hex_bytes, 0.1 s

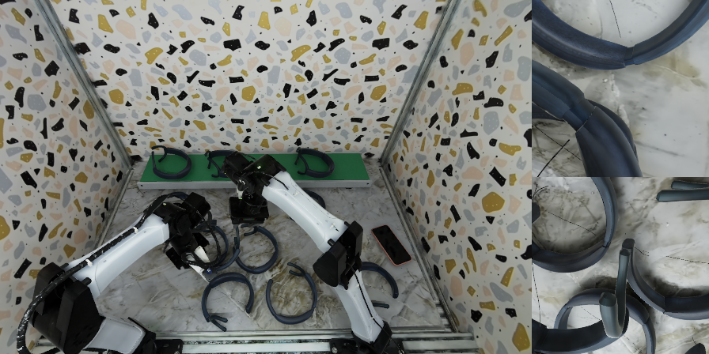R -67 667 428, -26 96 1, 95 26 18, 40. L -206 753 351, 7 100 -1, -70 4 -72, 20. Camera 876, 0 74 68, 100 0 0

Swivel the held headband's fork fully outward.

8157E785E8078247C09267FA7F7803800800800FFF
